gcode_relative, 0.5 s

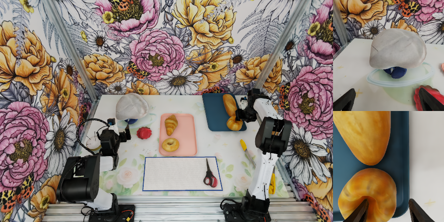R 492 -412 55, 24 -2 -97, -7 -100 0, 59. L 399 319 120, 96 1 -27, 3 -100 6, 93. Camera -131 53 886, 65 0 -76, 0 -100 -1

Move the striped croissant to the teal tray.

T1 G91 G1 X-10.3 Y39.8 Z55.2 A0.1 B-2.5 C0.9 S92.9
T2 G91 G1 X0.0 Y0.0 Z0.0 A0.0 B0.0 C0.0 S93.0
